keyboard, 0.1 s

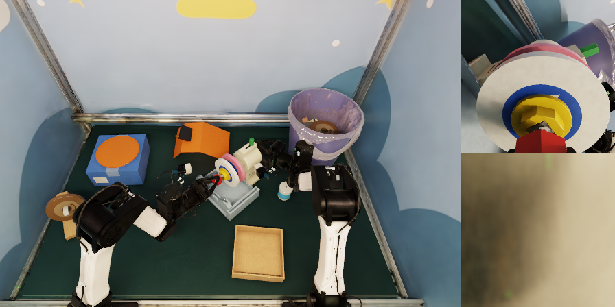R 128 772 677, -76 13 63, -9 -99 9, 51. L -41 770 524, 71 5 70, 30 -92 -23, 32. Camera 882, 1 76 64, 100 -2 0

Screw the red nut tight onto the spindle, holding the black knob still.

R> r1 x41 L> i6 j6 x32
